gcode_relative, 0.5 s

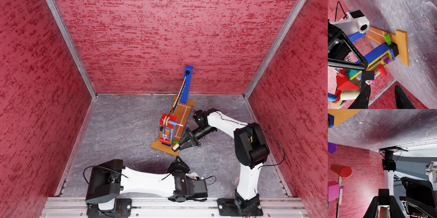R 243 -31 152, -46 81 -37, -84 -53 -11, 14. L 167 -4 150, 87 0 -49, -43 49 -76, 35. Camera -127 61 893, 64 -1 -77, 0 -100 1

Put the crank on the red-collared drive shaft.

T1 G91 G1 X17.6 Y-12.9 Z18.9 A5.7 B-18.1 C5.6 S0.0
T2 G91 G1 X0.0 Y0.0 Z0.0 A0.0 B0.0 C0.0 S35.5
